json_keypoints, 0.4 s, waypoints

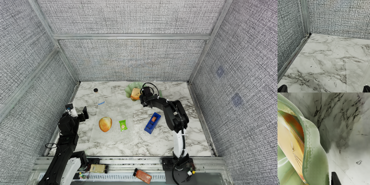R 480 -82 46, 57 27 -78, -71 -31 -63, 10. L 296 362 191, 95 20 -22, 21 -98 0, 93. Camera -125 -50 885, 64 0 -77, 0 -100 0
{"right": {"points": [412.2, -114.7, 139.3, 491.0, -77.5, 55.4, 469.9, -86.8, 36.7]}, "left": {"points": [182.0, 337.8, 217.5, 308.1, 307.0, 191.0, 284.7, 417.2, 190.9]}}

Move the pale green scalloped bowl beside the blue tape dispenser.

{"right": {"points": [412.2, -115.2, 174.0, 487.7, -80.3, 86.9, 473.5, -86.7, 74.4]}, "left": {"points": [182.9, 337.8, 216.0, 308.9, 306.2, 188.6, 285.5, 417.3, 188.4]}}
